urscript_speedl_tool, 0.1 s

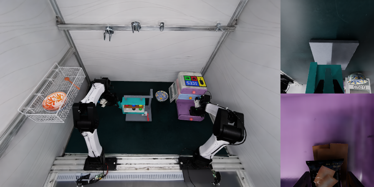R 462 829 491, 4 92 38, 99 1 -14, 54. L -164 721 487, 42 91 -2, 0 2 100, 10. Camera 865, 1 76 64, 100 -1 0

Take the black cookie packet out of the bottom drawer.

speedl(in_tool([0.003, -0.001, -0.004, 0.00, 0.00, 0.00]), a=5) # right
rq_move(103) # right
speedl(in_tool([0.000, 0.000, 0.000, 0.00, 0.00, 0.00]), a=5) # left
rq_move(255) # left
